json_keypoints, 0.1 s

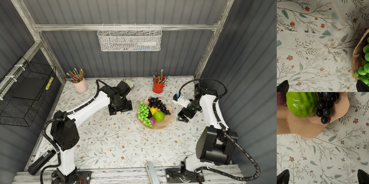R 297 -335 148, 18 22 -96, 74 -67 -2, 96. L 339 32 131, 18 -15 -97, 14 -97 18, 95. Camera -123 -59 878, 63 -1 -77, -3 -100 -1
{"right": {"points": [275.9, -361.4, 263.1, 254.4, -295.9, 149.1, 339.9, -374.0, 146.9]}, "left": {"points": [318.1, 50.5, 247.2, 347.0, -23.8, 140.7, 331.3, 88.2, 120.3]}}

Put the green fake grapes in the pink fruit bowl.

{"right": {"points": [275.9, -361.3, 263.4, 254.2, -295.6, 149.3, 340.3, -374.3, 147.3]}, "left": {"points": [313.1, 56.7, 262.6, 346.9, -17.8, 157.5, 332.1, 94.8, 136.3]}}
